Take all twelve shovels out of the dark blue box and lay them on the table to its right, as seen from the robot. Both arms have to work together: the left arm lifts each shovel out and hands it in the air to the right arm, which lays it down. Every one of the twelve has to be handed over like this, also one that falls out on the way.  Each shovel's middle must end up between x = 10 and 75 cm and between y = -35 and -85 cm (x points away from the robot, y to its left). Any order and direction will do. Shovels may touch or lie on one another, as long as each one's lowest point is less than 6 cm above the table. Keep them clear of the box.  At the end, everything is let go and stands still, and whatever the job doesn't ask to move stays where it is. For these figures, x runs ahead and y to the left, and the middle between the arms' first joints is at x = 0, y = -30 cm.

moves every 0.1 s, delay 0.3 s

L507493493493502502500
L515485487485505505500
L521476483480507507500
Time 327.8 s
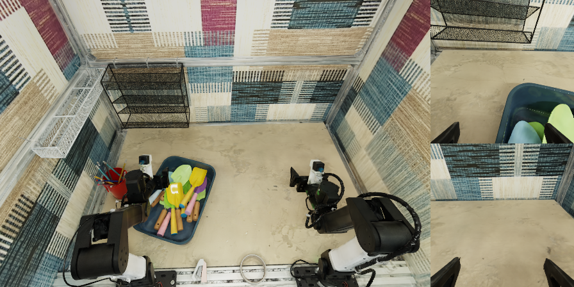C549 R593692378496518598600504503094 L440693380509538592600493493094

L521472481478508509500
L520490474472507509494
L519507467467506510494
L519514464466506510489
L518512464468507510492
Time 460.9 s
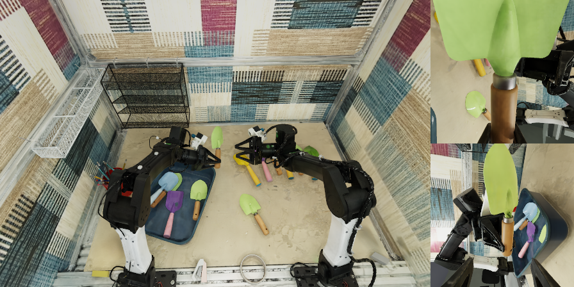C549 R521671384401512507513599508064 L507676375594535502535407491022

R483497510505501502500 L504490500504503495490
R485497511505501502500 L503491499504503496490
R484498510506500502500 L502493499504502497490
R484498508505500502500 L502495499503502498490
R485498508505500502500 L501497499
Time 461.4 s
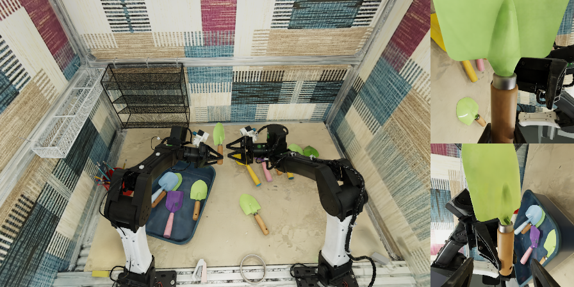C549 R513671385401512507512599508064 L508674377595530503530405490022

R486498508505500502500 L501498499
R487498509506500502500
R488498508506500502500
R490497508505500502500
R492497507505499502500
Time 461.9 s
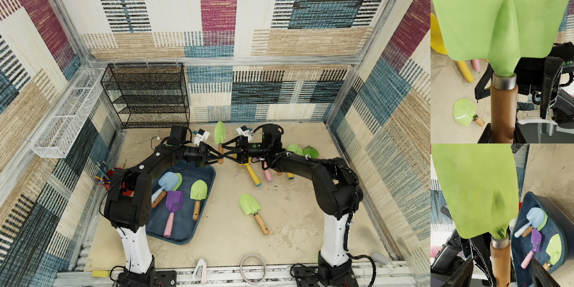C549 R509672386401512508512599508064 L509672377596527502527404488022

R494497507505499502500
R495497507505499502500
R495499506505499502500
R495499506505499502500
R496499504504499502500
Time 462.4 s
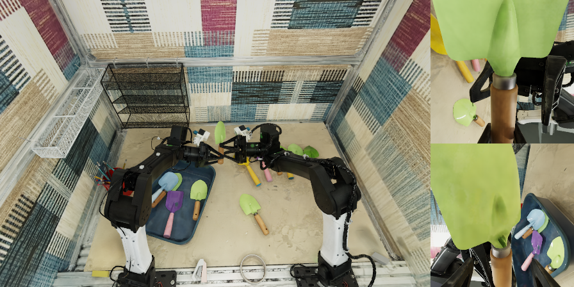C549 R507671386401512508512599509064 L509672377596527502527405487022

R497498501503499501500
R498496500503499501500
R499496500
hold
hold
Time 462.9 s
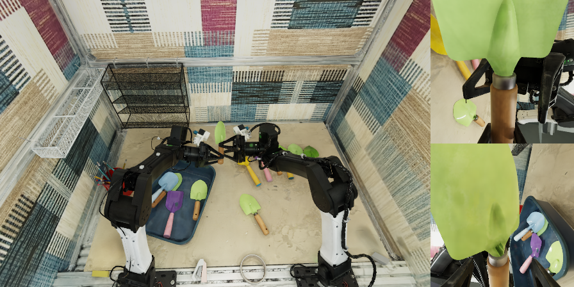C549 R506672388401510508511599511064 L509672377596527502527405487022

hold
R500502499
hold
hold
L500498501
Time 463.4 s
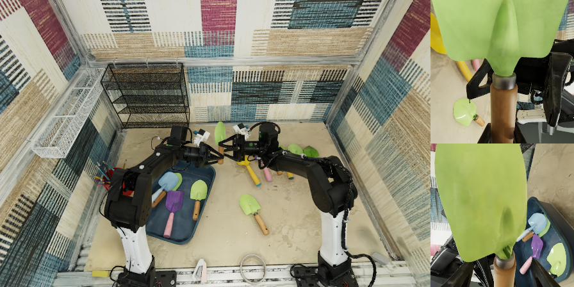C549 R506671388401509508510599514064 L509672377596527502527405487022

hold
R500501500499500500460
R501501500499500500460
R501501500499500500460
R501501500499501500474
R501500500499501500478
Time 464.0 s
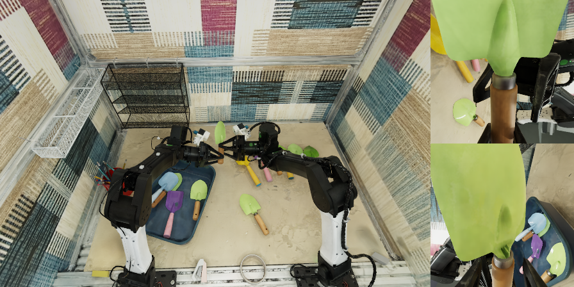C549 R506671388401509507510599514036 L509672377596527502527405487022

R501500500499501500479
R501500500499501500479
L500500500500499500522
L500500500500499500522
L500500500500499500520
L499501500
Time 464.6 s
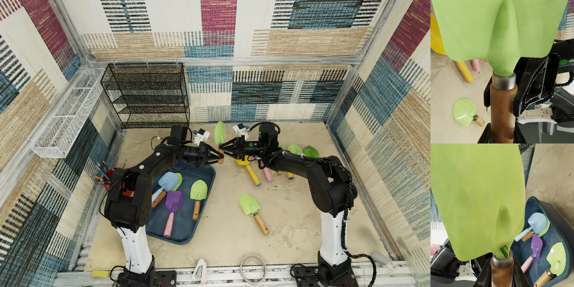C549 R506671388401509507510599513022 L509672377596527502527405487023

hold
hold
R500498500 L499501498
R513498497502500498490 L487499497
R526498495502500497490 L475497496499501502500
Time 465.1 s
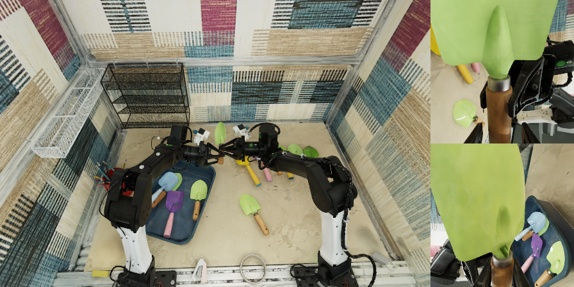C549 R506672388401510508511599511022 L509672378596527503527405487043

R532500488503500491490 L467498493500502505500
R535496484505499487490 L462498493500503507500
R531496477507498481490 L464502488501505511500
R527503472506497477490 L467510482499507514500
R525512470505498474490 L467519479498507518500
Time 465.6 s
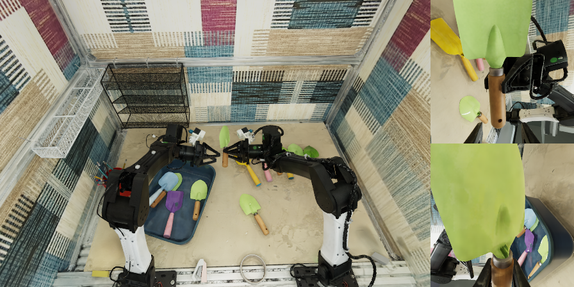C549 R512676386402516509517598510022 L503671378595530504531406486043

R526516470504499472490 L466526479496507520500
R527515470504499471490 L464529479495507521500
R528512470505499471490 L464528480495507521500
R527511470505498471490 L463527480496507522500
R526510469505498471490 L463525481496507522500
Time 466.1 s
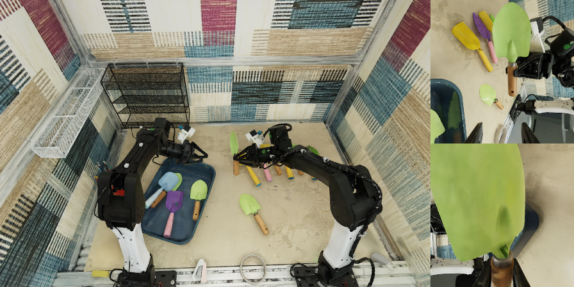C549 R522679378410542511543589515022 L491669374589546502546414476043

R527512469504498471490 L463524481496507522500
R528513468503499471490 L463521481497507521500
R530515468503499470490 L462519481497506521500
R531517467502500470490 L462516481498506521500
R532517468502500470490 L461513480499506521500
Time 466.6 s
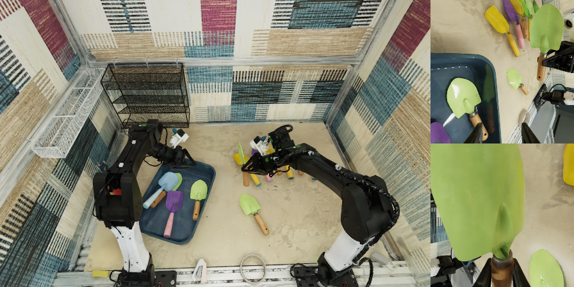C549 R531684369429569515570568520022 L479676369574568498564429471043

R533517468502501470490 L461511478499507521500
R534516469502501470490 L461512477498507521500
R535515470502501470490 L461514476497506521500
R535513471502502469490 L461516475496506521500
R536513471502502469490 L461515475497506521500
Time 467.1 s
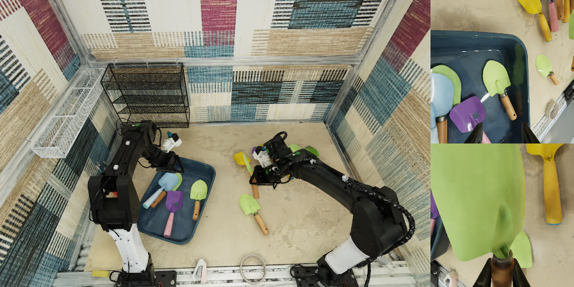C549 R539691359457588518589539522022 L466681366554584498578449463043

R537512471503503469490 L461514477498506522500
R539512471503504469490 L461513479498506522500
R539512473503504470490 L460513481499506522500
R539511474504504471490 L459514482499506521500
R535515479503505475490 L460514483499505521500
